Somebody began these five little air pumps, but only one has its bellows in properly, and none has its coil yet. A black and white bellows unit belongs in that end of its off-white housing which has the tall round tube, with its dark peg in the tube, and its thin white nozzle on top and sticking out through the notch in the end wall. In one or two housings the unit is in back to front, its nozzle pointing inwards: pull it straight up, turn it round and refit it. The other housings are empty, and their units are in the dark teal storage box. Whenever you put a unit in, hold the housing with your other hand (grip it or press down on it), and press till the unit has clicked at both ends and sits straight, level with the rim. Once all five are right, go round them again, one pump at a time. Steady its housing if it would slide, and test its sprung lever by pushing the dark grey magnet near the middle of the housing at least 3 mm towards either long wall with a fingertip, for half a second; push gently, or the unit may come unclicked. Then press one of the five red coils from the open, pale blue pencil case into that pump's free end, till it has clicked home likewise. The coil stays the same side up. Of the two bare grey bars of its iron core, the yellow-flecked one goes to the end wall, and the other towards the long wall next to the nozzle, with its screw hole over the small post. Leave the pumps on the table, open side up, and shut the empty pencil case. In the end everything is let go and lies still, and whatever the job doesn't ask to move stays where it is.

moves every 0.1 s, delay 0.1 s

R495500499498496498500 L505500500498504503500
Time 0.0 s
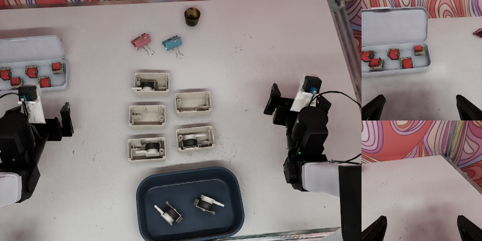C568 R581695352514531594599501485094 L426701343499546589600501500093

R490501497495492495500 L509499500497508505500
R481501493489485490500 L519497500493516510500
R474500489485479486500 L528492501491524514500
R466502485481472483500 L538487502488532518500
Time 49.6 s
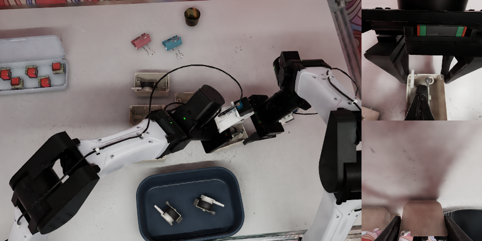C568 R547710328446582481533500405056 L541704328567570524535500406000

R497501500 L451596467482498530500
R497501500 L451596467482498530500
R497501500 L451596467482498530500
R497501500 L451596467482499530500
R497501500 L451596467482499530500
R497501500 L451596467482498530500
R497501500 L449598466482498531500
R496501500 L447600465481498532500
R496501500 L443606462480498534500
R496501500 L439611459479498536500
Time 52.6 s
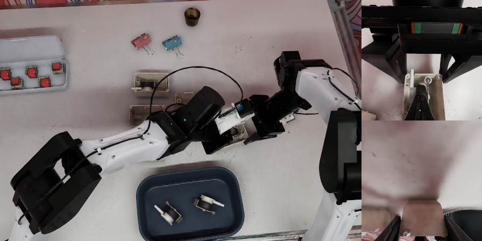C568 R548710328446582481532500405056 L541705328568570524534499406000

R495501499 L490492500498498507500
R495501500 L492478501499498504500
R495498500 L490472500500500502500
R495495500 L489463500502502500500
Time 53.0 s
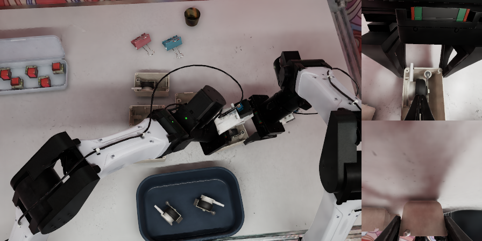C568 R548710328446582481533500405056 L540705327564574522534498406000

R495491500 L479463498503506499500
R495487501499500501490 L467469496503510498500
R493486502500505501490 L445481491503513500540
R491484504502511502490 L430491486502516502540
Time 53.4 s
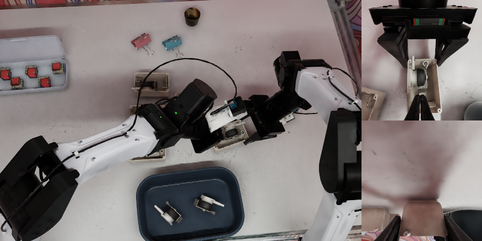C568 R548710328447582481533500406056 L532698325564575519530498405007

R488485501502519502490 L424494483502518503540
R484486500503525503490 L425491482503520503539
R482490498502526505490 L430491482502520503532
R481493498501524506490 L434494481501519503514
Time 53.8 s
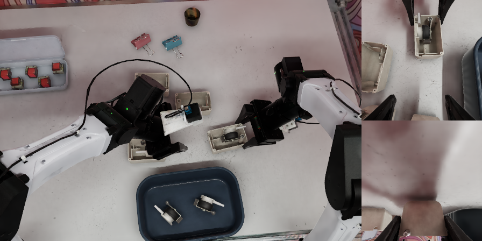C568 R547709325447584489519500402056 L507698321562577511518499402071

R485496502500518506490 L449497482500515503500
R488498504500511505490 L461500483499511503500
R490499505500507505490 L479498486499508502500
R492499504500504504490 L490497489499506500500
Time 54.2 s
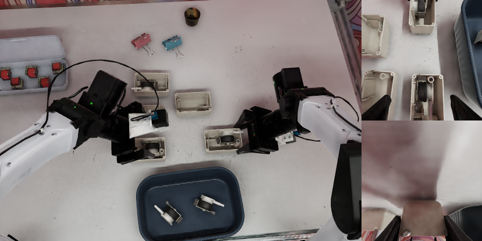C568 R545709322445584497505500400056 L491698319560580505509500400078

R493498503500503503490 L495495492499504499500
R495498503 L497495494
R495498503 L497494495
R495498503 L498494496
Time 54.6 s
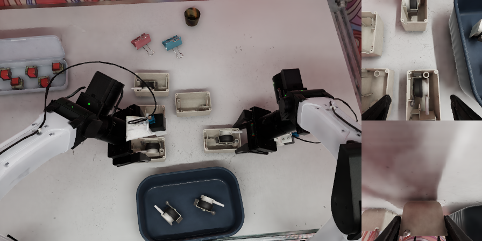C568 R544710323444583498503500400056 L490698317560580502505499400078

R495498503 L498495497
R495498503 L499497498
R495498503
R495498503
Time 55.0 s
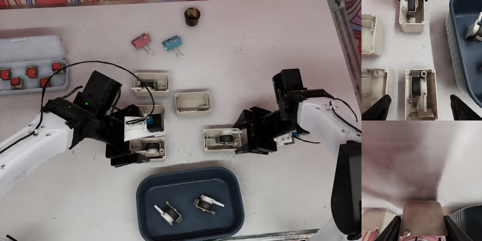C568 R544710323444583498503500400056 L489697316561580501504499400078

R495498503
R495498503
R495498503
R495497503500501502523
R495496503500501502523
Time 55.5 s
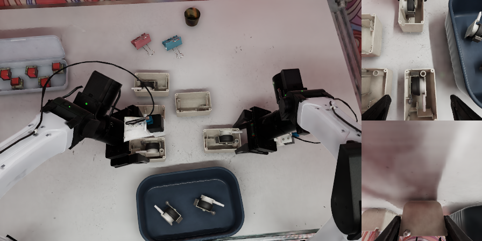C568 R544710323444583498503500400056 L489697316561579501503499400078

R494493502499501503516
R492488501499501504500
R492480501498501505500
R492472501498501505500
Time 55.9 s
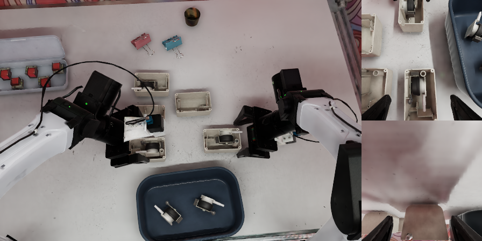C568 R545711323447585499503501400077 L489697316561579501503499400078

R492463502499501506500
R491456502500501506500
R491455501501499506500
R490457500502497506500
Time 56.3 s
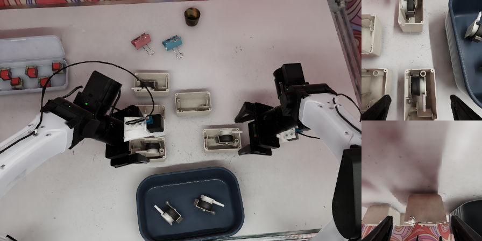C568 R545705324447585499503501400077 L489697316561579501503499400078

R487462499508485506500
R485466498514474506500
R480471500524458507500
R478475502532446507500
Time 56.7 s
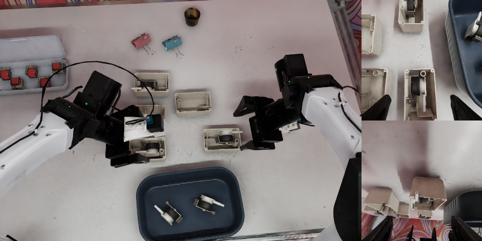C568 R544698324447585498517509402077 L489697316561579501503499400078

R475481503537438508500
R474486504539433509500
R474489505539431510500
R473489505540430511500
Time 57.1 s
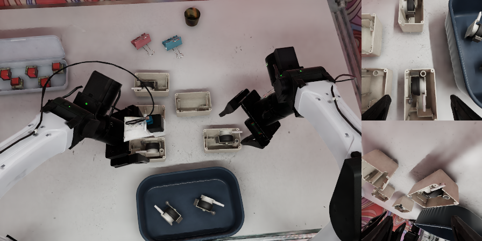C568 R539696325447585495567538436077 L489697316561579501503499400078

R472487506541430513500
R472487505541430514500
R471487505541430515460
R471487505541430516460
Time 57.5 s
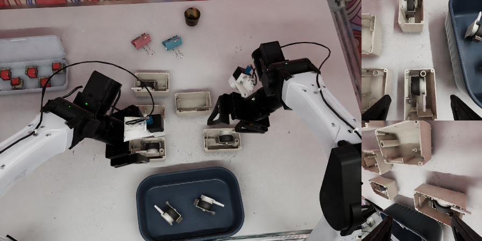C568 R534697327448585491585553508068 L489697316561579501503499400078

R470486505541430518474
R470486505540430519494
R470486504540430520500
R470486503539430520500
